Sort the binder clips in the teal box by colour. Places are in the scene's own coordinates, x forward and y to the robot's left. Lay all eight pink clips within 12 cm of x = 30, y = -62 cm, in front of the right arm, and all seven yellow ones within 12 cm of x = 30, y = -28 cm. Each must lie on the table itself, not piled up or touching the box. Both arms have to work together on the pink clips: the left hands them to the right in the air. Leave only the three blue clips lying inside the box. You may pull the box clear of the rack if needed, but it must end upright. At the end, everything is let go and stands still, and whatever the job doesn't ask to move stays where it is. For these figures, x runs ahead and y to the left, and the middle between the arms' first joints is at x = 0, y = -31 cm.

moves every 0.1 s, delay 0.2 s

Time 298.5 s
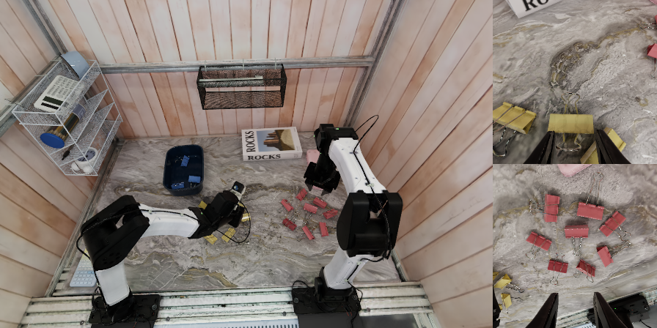C550 R554675367499600499589501454034 L488704370539566564585501447038

hold
L498500503500501500493
L496500504500501500493
L497500503500501500474
L499501500500502500477
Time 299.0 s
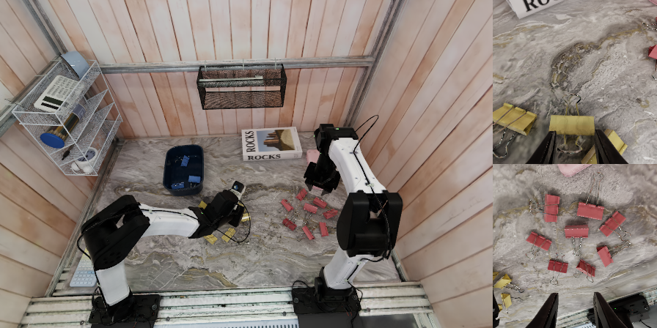C550 R554675367499600499589501454034 L487704371539566564585501447034

L501501497500502500489
L501501497500502500490
L501502497500502500490
L500501497500502500490
L498501495497501502490
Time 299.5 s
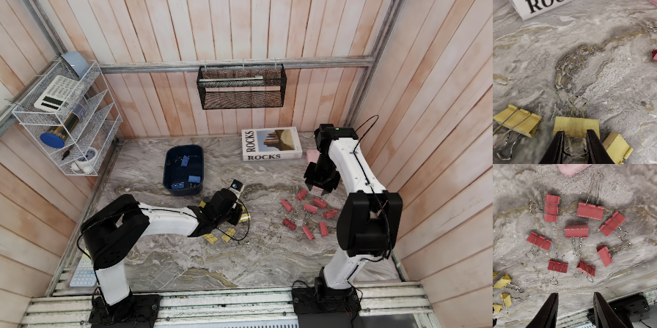C550 R554675367499600499589501454034 L487704372539565565585501448020

L495502493494500504490
L495500495487498508490
L496497496482496510490
L497496499479494511490
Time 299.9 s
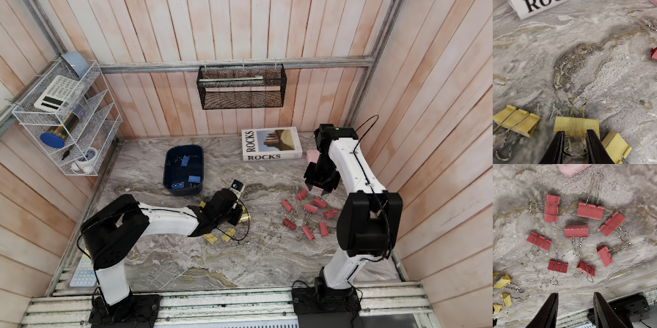C550 R554675367499600499589501454034 L487704371539567563585501447020

L494503498476492513490
L490513495472492515490
L487517493470491517490
L486516491470491517490
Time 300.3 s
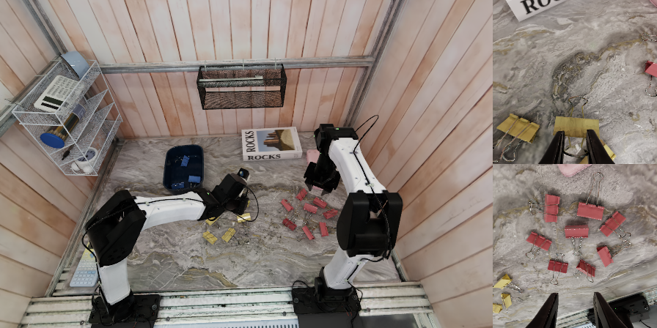C550 R554675367499600499589501454034 L491697375533577555587498450020

L486514490470491517490
L483516486469491518490
L480518483468491519490
L475520478468491520490
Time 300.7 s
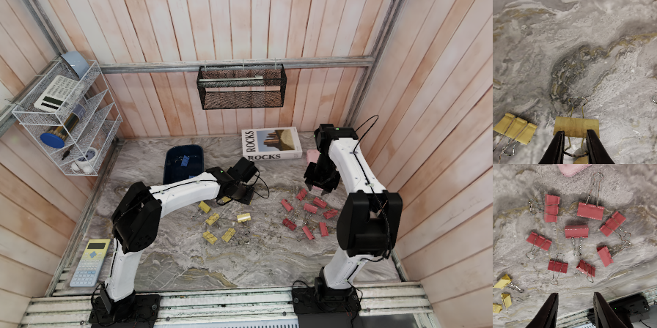C550 R554675367499600499589501454034 L494698380521590538590497457020

L471519473468492520490
L475515476474494516490
L481510481481495512490
L483506483487496509490
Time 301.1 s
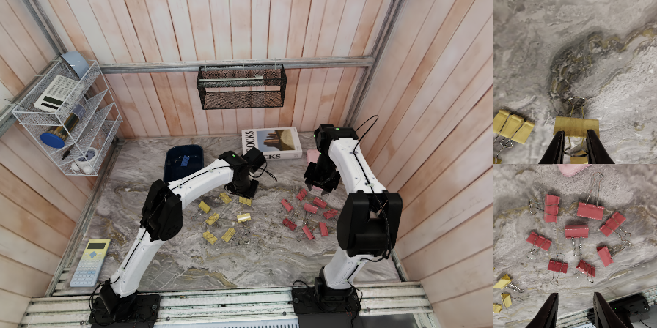C550 R554675367499600499589501454034 L494702381509598518593498464020

L485503483490497508490
L485502484492497507490
L487502487493498506490
L488503488494498505516
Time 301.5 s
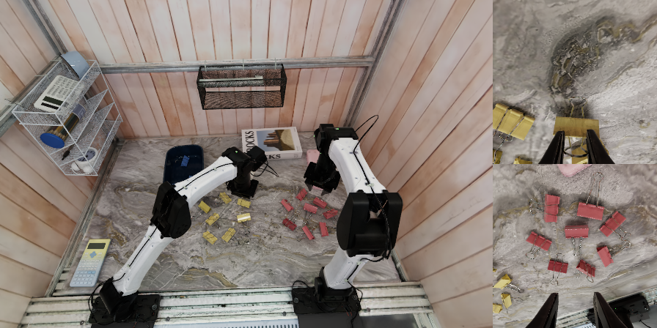C550 R554675367499600499589501454034 L493704380505599510594499466020

L489503489494498505516
L488486487495498504512
L487468486496499504500
L476454480503502500500
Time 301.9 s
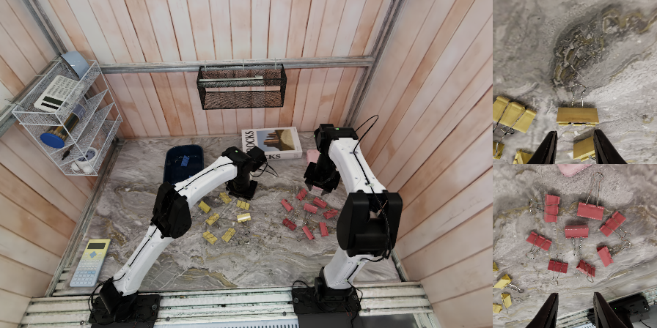C550 R554675367499600499589501454034 L491703378503600507594500467034

L466448473509505497500
L454446467515508495500
L463435480525510487500
L468436488530512483500
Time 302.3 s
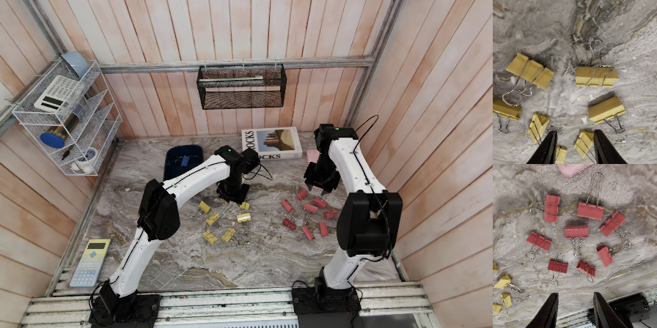C550 R554675367499600499589501454034 L480696368497600501594503466034

L466444487530512485500
L480464496522510490500
L494478507516506494500
L504491513510504497500
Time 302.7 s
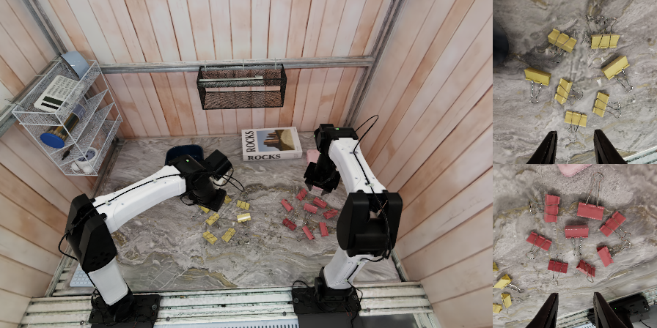C550 R554675367499600499589501454034 L466678357511597522591500457034

L502499509506502499500
L500500506504502500500
L499500505504501500500
L499499504503501500500
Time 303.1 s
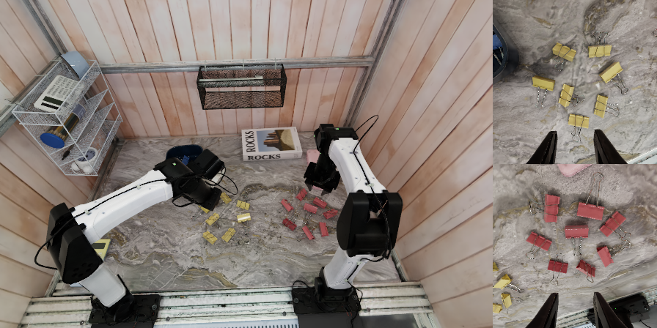C550 R554675367499600499589501454034 L466674358516594530589500454034

L499498503
L500496502
L500496500
L500497499
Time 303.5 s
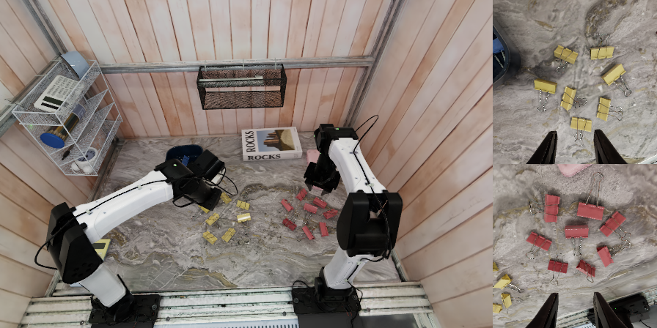C550 R554675367499600499589501454034 L466675359515594531589501454034

L500497499
L500497499
L500497499
L500497499
L500498499
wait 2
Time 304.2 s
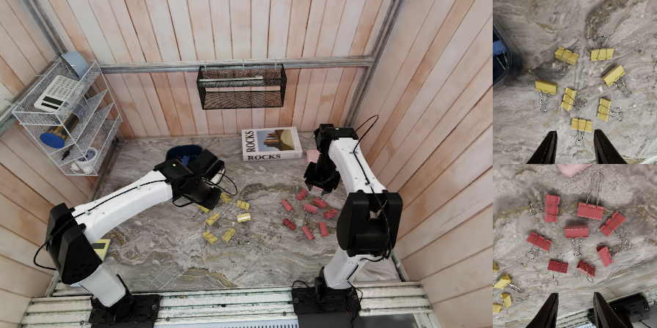C550 R554675367499600499589501454034 L466675360516593532589501454034

hold
hold
hold
hold
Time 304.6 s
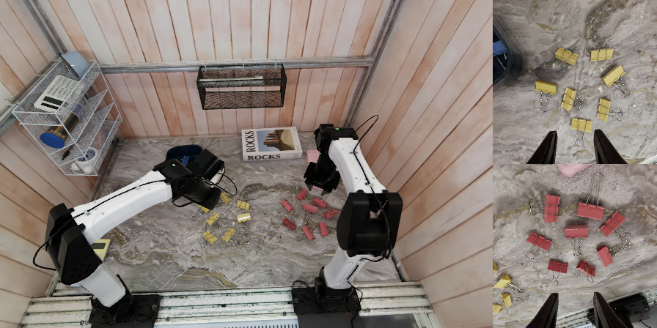C550 R554675367499600499589501454034 L466674360516593532589501454034

hold
hold
hold
hold
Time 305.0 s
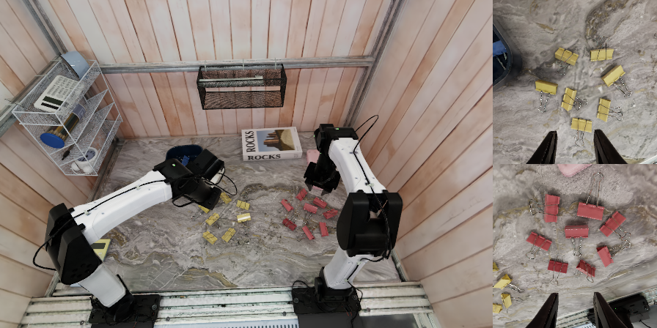C550 R554675367499600499589501454034 L466674360516593532589501454034

hold
hold
hold
hold
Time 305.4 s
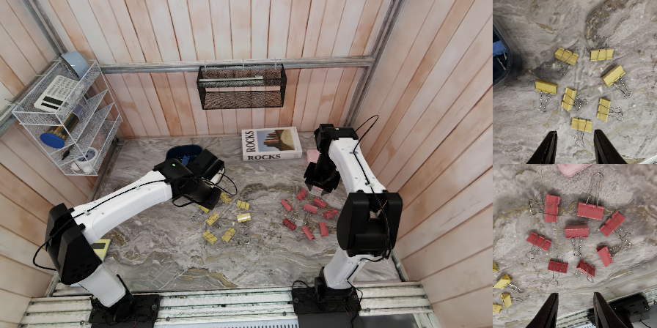C550 R554675367499600499589501454034 L466674360516593532589501454034

done
